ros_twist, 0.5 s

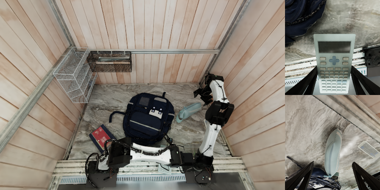R 431 -419 127, 3 3 -100, -86 -50 -4, 93. L 29 -94 71, 20 -2 -98, -22 -98 -3, 78. Camera -117 52 888, 63 -1 -78, -2 -100 0

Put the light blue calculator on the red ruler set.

right_twist: {linear: {x: 0.001, y: 0.000, z: 0.000}, angular: {x: -0.01, y: 0.00, z: 0.00}}
right_gripper: {position: 0.093}
left_twist: {linear: {x: 0.074, y: 0.228, z: 0.100}, angular: {x: -0.01, y: -0.01, z: 0.70}}
left_gripper: {position: 0.067}
